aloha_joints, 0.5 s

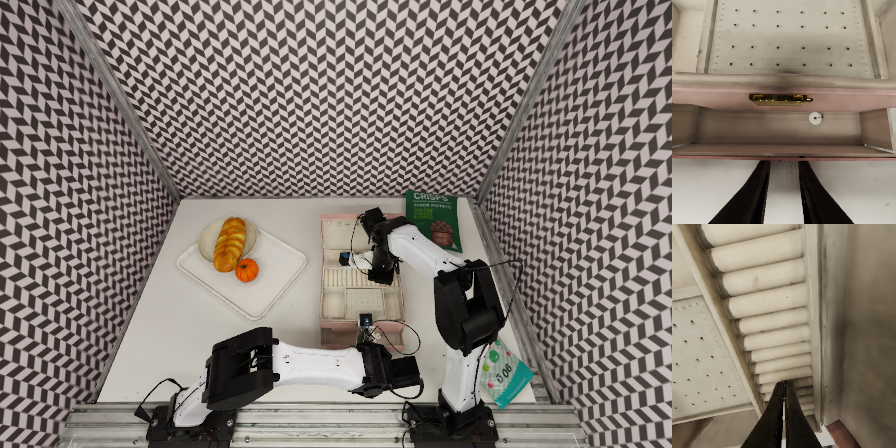R joints 23 110 85 -59 0 -57, 352 -154 84, 7 3 -100, 98 -18 7, 0. L joints -82 125 89 -48 -34 -81, 156 -109 38, 57 -2 -82, 0 -100 3, 28. Camera -104 -41 894, 63 1 -78, 0 -100 -1
[-1.427, 2.185, 1.558, -0.830, -0.601, -1.405, 0.31, 0.403, 1.915, 1.480, -1.037, -0.002, -0.996, 0.00]

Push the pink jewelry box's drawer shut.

[-1.356, 2.217, 1.554, -0.753, -0.641, -1.284, 0.32, 0.397, 1.938, 1.461, -1.023, -0.002, -0.993, 0.00]
